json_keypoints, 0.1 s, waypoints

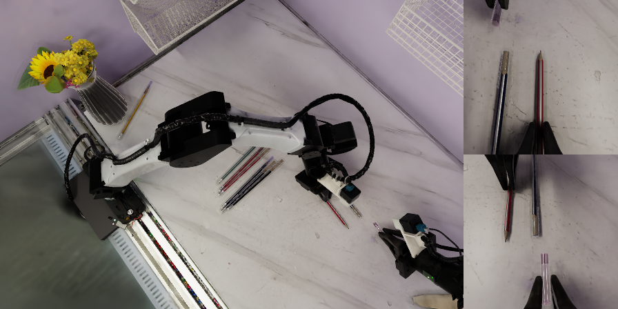R 445 -223 32, 4 70 -71, 99 -11 -5, 10. L 405 -63 15, -9 -68 -73, -99 9 4, 5. Camera 139 -3 779, 19 23 -96, 77 -64 0
{"right": {"points": [440.6, -307.2, 116.7, 430.4, -221.1, 32.4, 459.9, -224.3, 30.8]}, "left": {"points": [416.4, 18.1, 102.9, 392.7, -62.2, 16.0, 418.0, -64.6, 15.0]}}

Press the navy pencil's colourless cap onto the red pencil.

{"right": {"points": [414.1, -311.9, 125.4, 412.1, -226.4, 40.7, 432.0, -228.6, 40.3]}, "left": {"points": [418.3, 18.8, 116.9, 399.4, -63.3, 30.9, 419.3, -64.9, 30.4]}}
